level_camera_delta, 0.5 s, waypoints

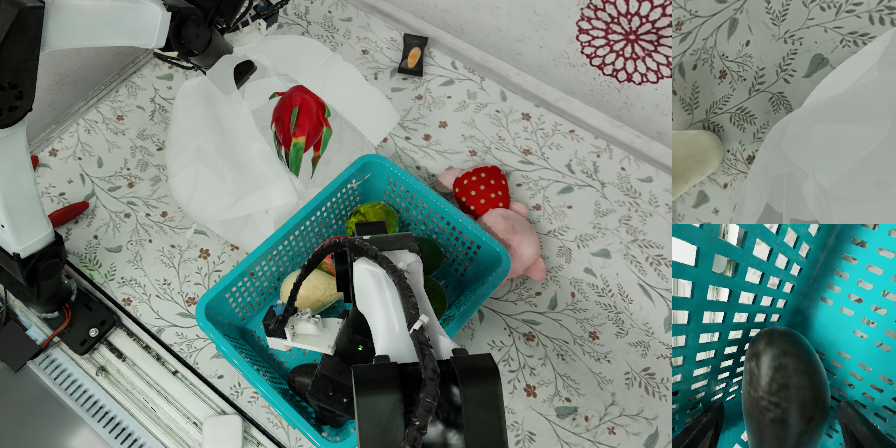R -1 754 174, -30 90 -31, 29 39 88, 83. L -168 730 687, 14 87 48, 68 27 -68, 3. Camera 795, 0 88 48, 100 0 0

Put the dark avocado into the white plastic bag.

R500500500500500500448 L500500500500500500497
